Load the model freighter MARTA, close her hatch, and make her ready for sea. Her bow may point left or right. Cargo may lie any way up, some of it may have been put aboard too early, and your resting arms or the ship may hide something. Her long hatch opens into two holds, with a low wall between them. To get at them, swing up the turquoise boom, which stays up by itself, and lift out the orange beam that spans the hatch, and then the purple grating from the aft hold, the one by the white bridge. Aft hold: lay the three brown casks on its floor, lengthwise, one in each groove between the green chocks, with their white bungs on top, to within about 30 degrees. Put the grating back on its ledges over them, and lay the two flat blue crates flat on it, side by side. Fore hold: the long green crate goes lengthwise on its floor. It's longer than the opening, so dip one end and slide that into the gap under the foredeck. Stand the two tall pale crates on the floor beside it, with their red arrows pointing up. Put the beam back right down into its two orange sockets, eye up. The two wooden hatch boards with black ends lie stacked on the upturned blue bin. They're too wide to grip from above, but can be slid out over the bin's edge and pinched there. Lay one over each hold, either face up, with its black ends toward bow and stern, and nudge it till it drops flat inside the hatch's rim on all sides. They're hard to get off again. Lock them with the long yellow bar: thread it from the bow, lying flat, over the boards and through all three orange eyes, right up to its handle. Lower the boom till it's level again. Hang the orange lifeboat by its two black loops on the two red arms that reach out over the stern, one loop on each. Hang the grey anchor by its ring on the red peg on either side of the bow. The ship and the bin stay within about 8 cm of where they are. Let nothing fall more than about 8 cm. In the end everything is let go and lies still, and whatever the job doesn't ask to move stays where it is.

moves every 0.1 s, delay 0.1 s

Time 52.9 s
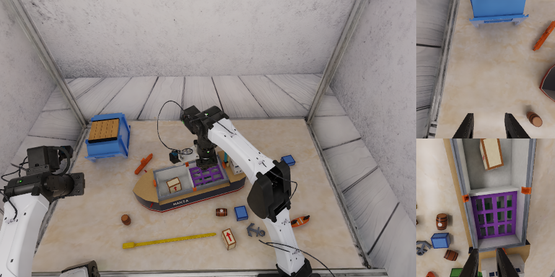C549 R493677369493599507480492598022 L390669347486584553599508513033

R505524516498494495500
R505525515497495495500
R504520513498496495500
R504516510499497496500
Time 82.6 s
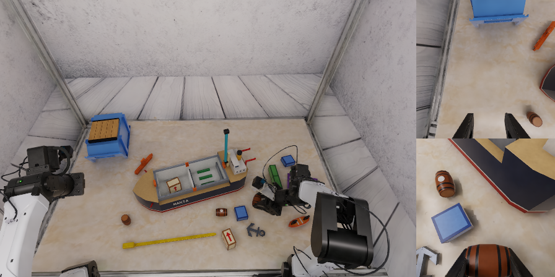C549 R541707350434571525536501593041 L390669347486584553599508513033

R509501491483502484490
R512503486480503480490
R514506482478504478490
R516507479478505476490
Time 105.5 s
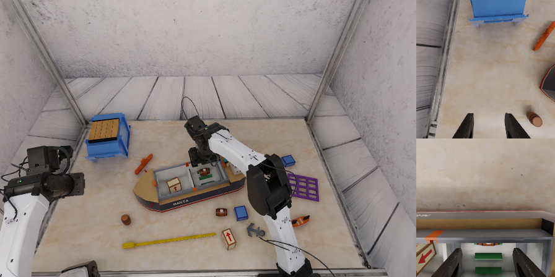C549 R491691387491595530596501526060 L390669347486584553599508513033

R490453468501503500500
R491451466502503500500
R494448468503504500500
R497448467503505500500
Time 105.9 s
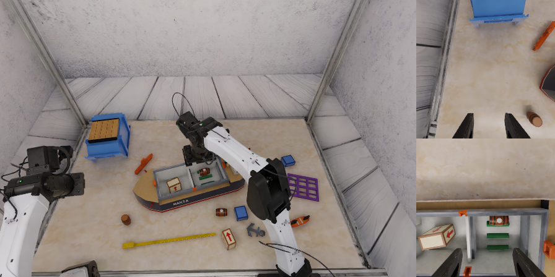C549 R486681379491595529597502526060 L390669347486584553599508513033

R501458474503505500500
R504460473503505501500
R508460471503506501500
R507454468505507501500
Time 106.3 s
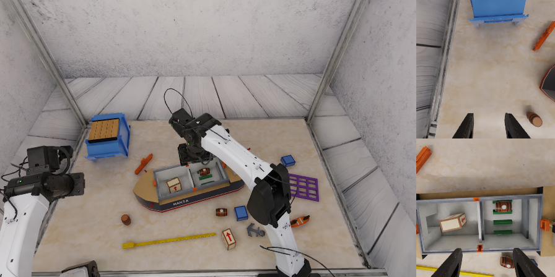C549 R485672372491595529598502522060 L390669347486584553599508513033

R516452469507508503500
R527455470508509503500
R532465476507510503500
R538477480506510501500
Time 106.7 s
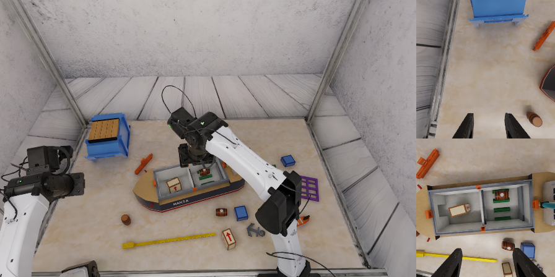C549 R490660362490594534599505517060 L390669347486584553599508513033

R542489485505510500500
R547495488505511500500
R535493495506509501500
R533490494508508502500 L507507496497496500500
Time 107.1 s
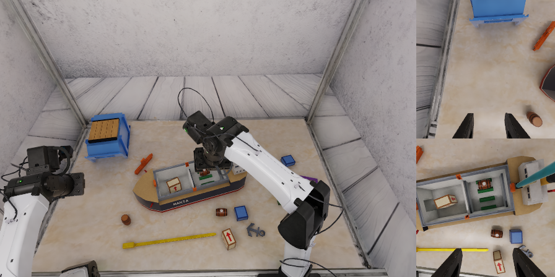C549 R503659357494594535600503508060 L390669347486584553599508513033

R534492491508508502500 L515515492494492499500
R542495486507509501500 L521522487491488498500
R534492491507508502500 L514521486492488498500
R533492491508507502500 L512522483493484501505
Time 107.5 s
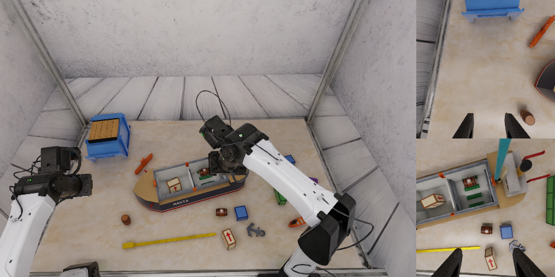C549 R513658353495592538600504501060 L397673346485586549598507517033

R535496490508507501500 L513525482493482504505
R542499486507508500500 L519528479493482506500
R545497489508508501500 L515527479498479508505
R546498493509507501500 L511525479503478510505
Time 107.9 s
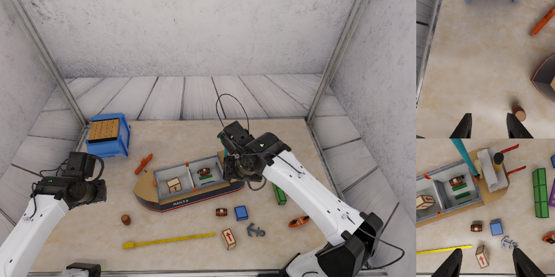C549 R525658349497591541600506493060 L405680342478588542596511526039

R545501496508505500500 L509524481506477511500
R543504500507504499500 L507519484511479511506
R541505503507503499500 L506516487515481511506
R541506504507502500500 L505516488517483511500
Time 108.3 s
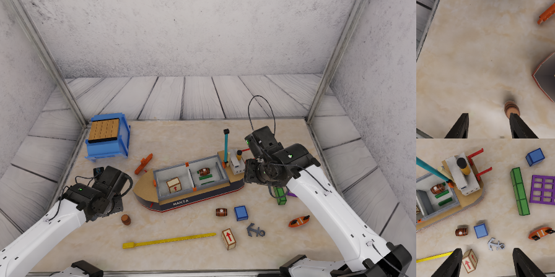C549 R541660348502589546598507483060 L413689336466584543591518538047

R526504503506500500500 L500509493515486508500
R525503504506499500500 L500507496517488506506
R528504505506500499500 L502506496519491506506
R538508505506503499500 L507510493519494507500
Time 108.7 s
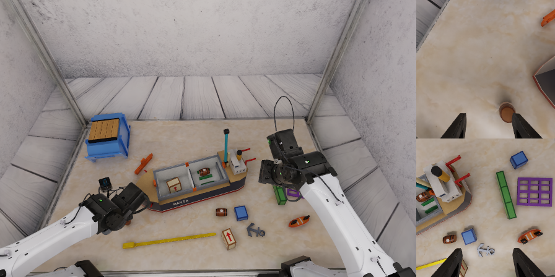C549 R552662349504588548597508478060 L417693334459576551587516547052

R528504504506501499500 L503507495516494506500
R525504504506500499500 L501505496517495504506
R524505505506500499500 L500503496517496503506
R528508504506501499500 L502505495516499504500
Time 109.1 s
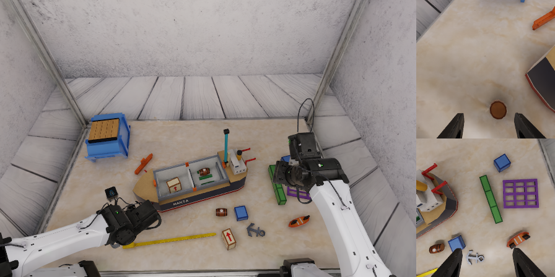C549 R563665349507587549596508472060 L421697331457568560586511549057

R524506504506501498500 L500504496514499504500
R517503505506499498500 L498502498513499503500
R513501505506498498500 L498501498512500503500
R511501504505499498500 L498501498512501503500
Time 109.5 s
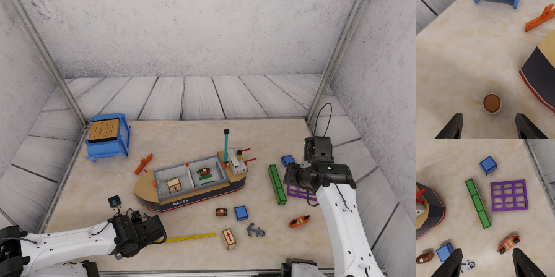C549 R571667350510586550594507468060 L424700330458561567587505549058

R509501503505499499500 L498501497511501504500
R507501502504499499500 L497501497510501504500
R507501502504499499500 L497500498509501504500
R507501502504499498500 L497500498509502504500
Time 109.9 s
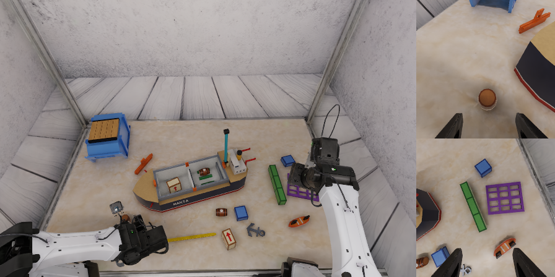C549 R575668350511585551594508466060 L426702329460557572588501547058

R507502502504499498500 L497499498509502504500
R504501501504499499500 L495498498508502505500
R502500501504498499500 L494497500506501505500
R500499502504498499500 L492495501505500505500
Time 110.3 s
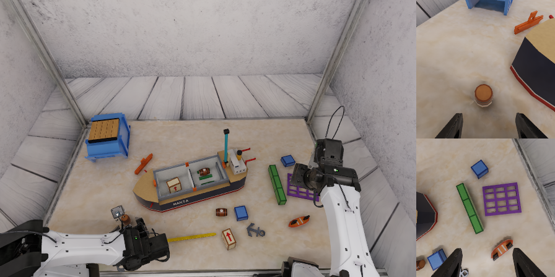C549 R577669350512585551594508465060 L427703328462554575589498546058

R499499501504498499500 L492495501504500506500
R499498501503498499500 L491495500503500506500
R499499501503499499500 L491496500503500507500
R499498501503499499500 L492496499502501506500
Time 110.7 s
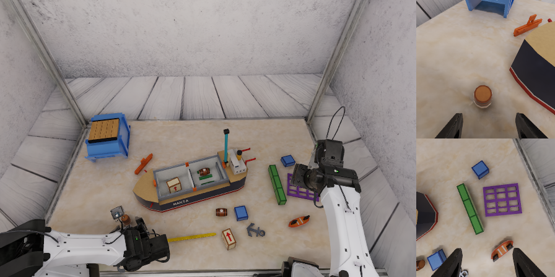C549 R577669350512584552594508467060 L427702328462552576588497547058

L493497499501501506500
L495498499500501504500
L497498500
hold
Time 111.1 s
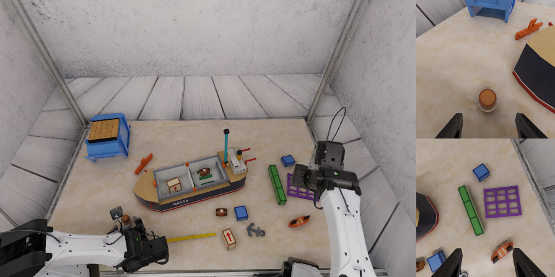C549 R577668351512583554594508467060 L425702328460549577589501546058

hold
hold
hold
hold
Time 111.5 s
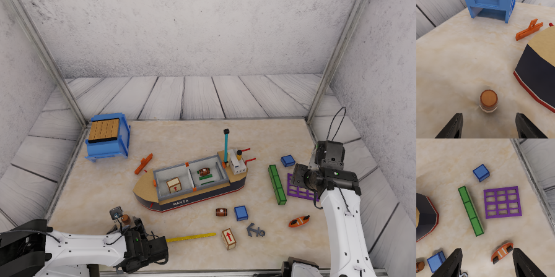C549 R577668351512583554594508467060 L425701328460549577589501546058

hold
hold
hold
L503506504500500498500
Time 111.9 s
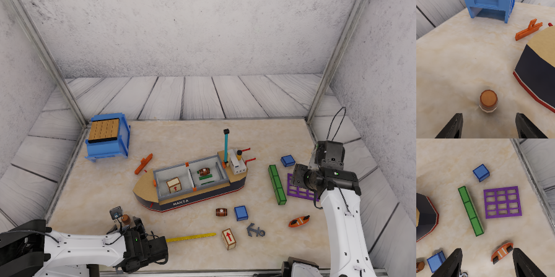C549 R577668351512583554594508467060 L425701328460549578589501545058

L505511508501501497500
L504515510501501496500
L504515512501501496500
L504515513501501497500
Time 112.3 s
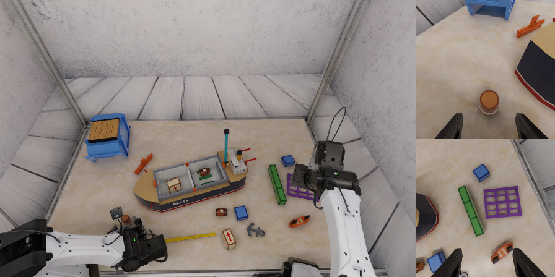C549 R577668351512583554594508467060 L424705330460549577589501545058

L505514513502501497500
L506510510502501497500
L505508510502501497500
L504507509502500497500
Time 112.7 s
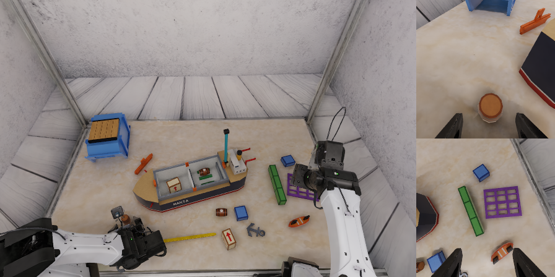C549 R577668351512583554594508467060 L423708332461550577590501545058

L501508509
L503506507
L502506507501500498505
L502506507501500498505
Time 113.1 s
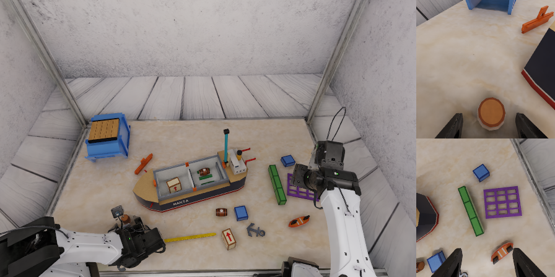C549 R577668351512583554594508467060 L422710333460549577589501545060

L500508506
L501506505
L503504505
L505502505501500497500
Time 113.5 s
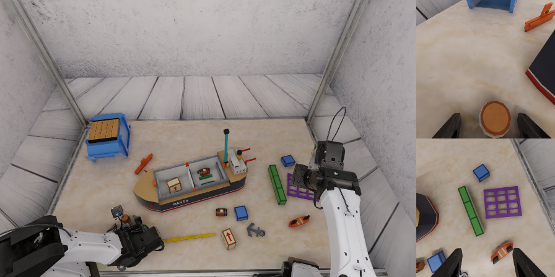C549 R577668351512583554594508467060 L420712334460549577589503545062

L505502504501499497500
L504502503501499497500
L504501503501499497500
L505500503501499497500
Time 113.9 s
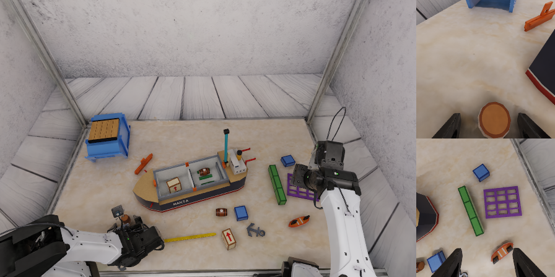C549 R577668351512583554594508467060 L421712334460549577589502545062

L504500502
L503500502
L503500502
L503500501
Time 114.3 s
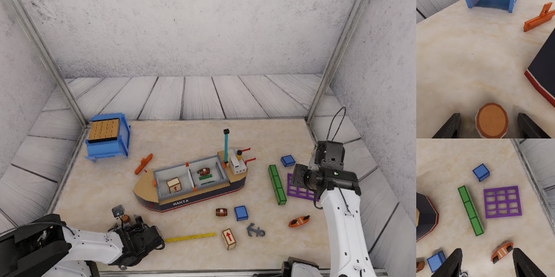C549 R577669351512583554594508467060 L421712335460549577589501545062

L502500500
hold
hold
hold
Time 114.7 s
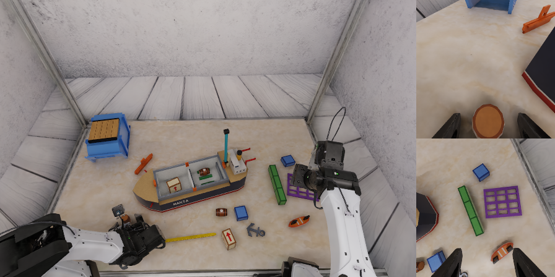C549 R577669351512583554594508467060 L422712335460549577589500546062

L500501499500501500460
L499501499500500500460
L499500499500500500476
L499500499500500500491
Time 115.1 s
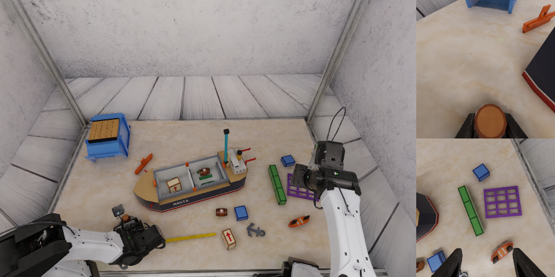C549 R577669351512583554594508467060 L422712335460549577589500546030

L499500499500500501491
L498500499500500501491
L498495499
L498491499
L498484500
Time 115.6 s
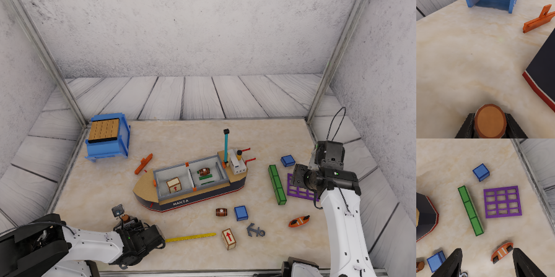C549 R577669351512583554594508467060 L421712335460549577589500546030

L500480501
L502480501
L501483501
L499489500
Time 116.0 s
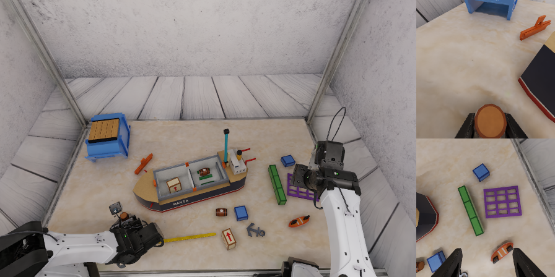C549 R577669351512583554594508467060 L422707335461549577589499546030

L499494500
L500496500
L502496501
L502496502
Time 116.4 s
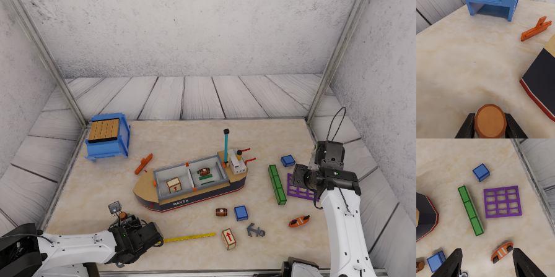C549 R577669351512583554594508467060 L421706334460550577589501546030

L503496502
L503496502
L502497501
hold
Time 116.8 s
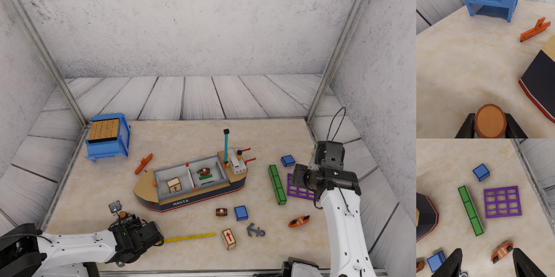C549 R577669351512583554594508467060 L421705335460549577589500546030

hold
hold
hold
R485500500498494504500 L503491501501501499490
R469500500497488508500 L507483501502502498490
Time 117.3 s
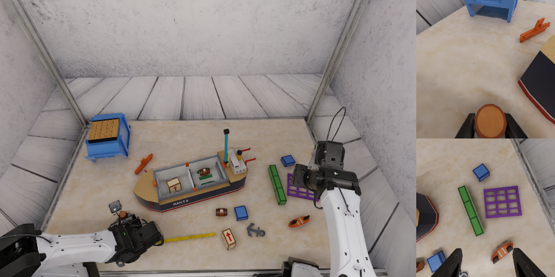C549 R576669350512584554594508467060 L421705335460549577589500546030

R466499500497487509500 L508481501502502498490
R460494501498486511500 L508481500
R457490501498485512500 L506482499501502501490
R458488502499486511500 L505482499
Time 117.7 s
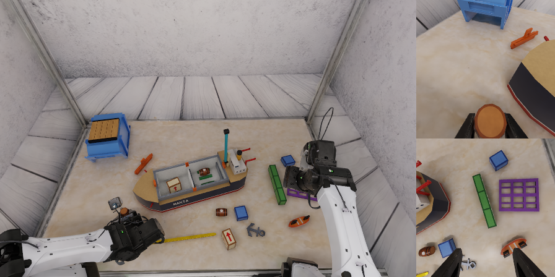C549 R565670350496587549597515480060 L425698336463549579590496544030

R456488501498486512500 L506481499502502499490
R455486500497487513500 L507481500502502499490
R455485500497487513500 L507482500503502499490
R454483500496487513496 L508481500503502499490
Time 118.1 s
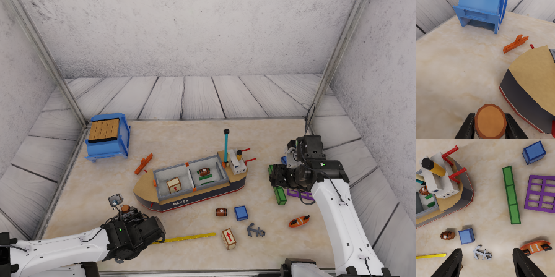C549 R552669350480588544597525494060 L428692336467549581591493542030

R453483499496487513500 L509481500503502499490
R452481499495487513500 L509480501504502498490
R452480498495488513500 L510482501505502498490
R452479498495489512500 L511485501505503498490
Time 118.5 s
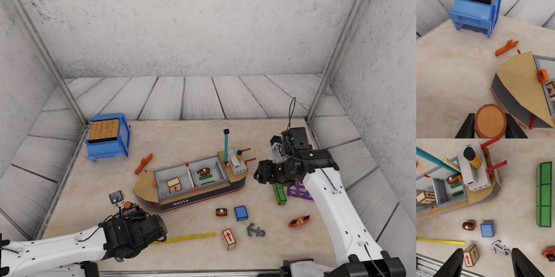C549 R538665351465587535594535507058 L431687336470548582592490539030

R452478498495489512500 L513486502505503497490
R466482498496492510500 L509489502504502498490
R466482498495492510500 L511489503505502497490
R463481497495491510500 L514489503506503496490
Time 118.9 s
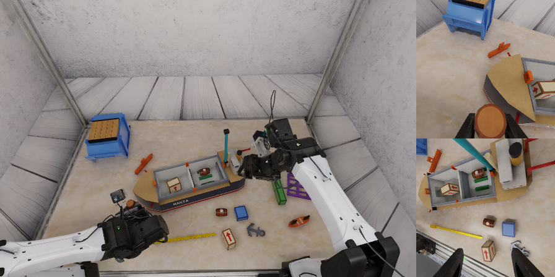C549 R527661351455585527589543514058 L434685336474547584592487536030

R454477498494489511500 L518488503506503495490
R465481497496492510500 L515490503506502496490
R466481496495492510500 L517491504506502495490
R463481495494491510500 L518493504506503495490
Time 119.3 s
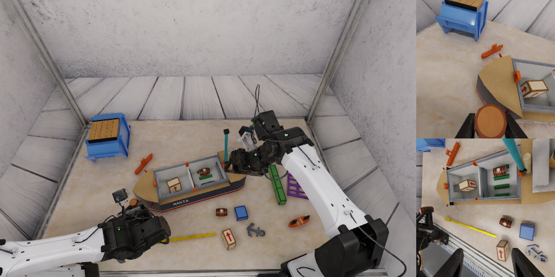C549 R516658351447583519584550520058 L438683336478545586593483533030

R454477497493488512500 L521493504506504494490
R465483496494491510500 L517493504506503495490
R466486494493491510500 L519494504506503495490
R462486492492489511500 L522496504506504495490
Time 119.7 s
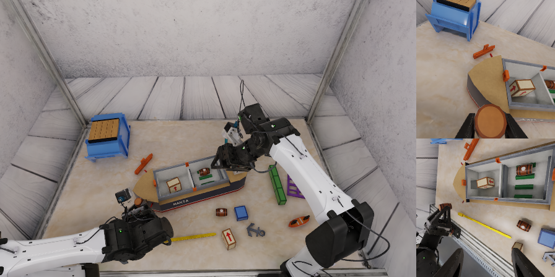C549 R505654351439579508578557524058 L442682336483544588593477529030

R459485494492488512500 L523497503506504495490
R456488493490486513500 L525497503506504494490
R455490491489486514500 L525497503506505493490
R460489491490487513500 L522497504506504494490
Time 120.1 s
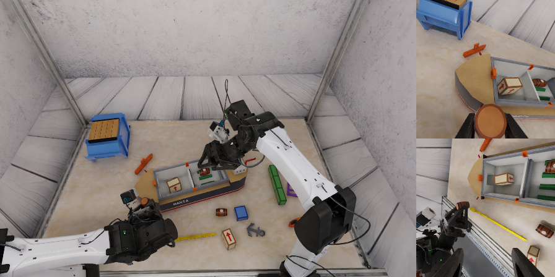C549 R492653351432573494569567528058 L449681337489541590593471524030

R458490491490485514500 L523497503506504494490
R456490492490484516500 L523500503506505494490
R462491493492486514500 L520501502505504495490
R467505490491485514500 L519501502505504495490
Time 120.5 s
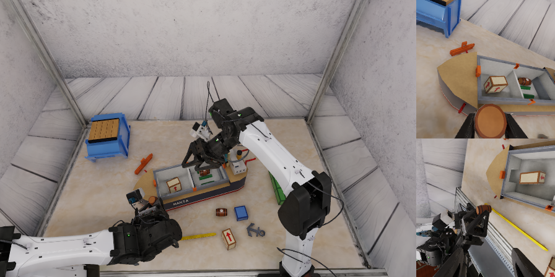C549 R479653351426564478558576529057 L455680338496538592591464519030

R472514490491485514500 L519502501505504496490
R477514492493487513500 L516503501504504497490
R483520491492489511500 L511502500504503498490
R490521491493491509500 L508501501503502499490
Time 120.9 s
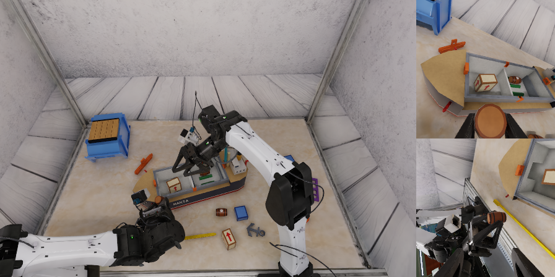C549 R473660350425556465549583527057 L459680338501536593591460515030

R493520491494492508500 L506502500
R494518493494493507500 L504503500
R494515494495495507500 L504503500
R495511495496496506500 L503502500502501500490
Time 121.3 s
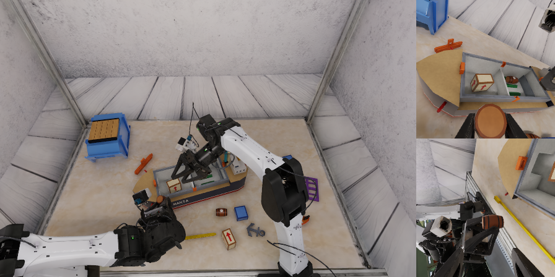C549 R472667348425551459545586525057 L460680338502535594590460514030

R496508495496496506500 L504501500
R496506496497496506500 L504501500
R497507495497497505500 L504502500502501499490
R498508495496497505500 L505502500
